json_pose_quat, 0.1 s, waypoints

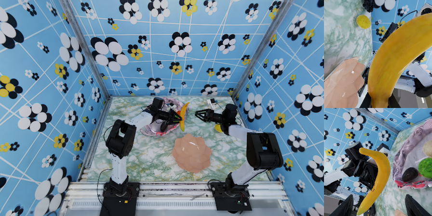R 378 -147 221, 30 95 -6, 42 -19 -89, 72. L 351 -43 193, -14 -96 -25, 1 -25 97, 20. Camera -123 72 888, 64 0 -77, 0 -100 -1
{"right": {"position": [0.378, -0.147, 0.221], "rotation": [0.632, -0.726, -0.062, -0.263], "gripper": 0.072}, "left": {"position": [0.351, -0.043, 0.193], "rotation": [0.610, 0.789, -0.036, -0.058], "gripper": 0.020}}

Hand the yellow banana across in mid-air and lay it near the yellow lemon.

{"right": {"rotation": [0.633, -0.725, -0.060, -0.264]}, "left": {"position": [0.346, -0.058, 0.206], "rotation": [0.634, 0.768, -0.059, -0.065], "gripper": 0.000}}
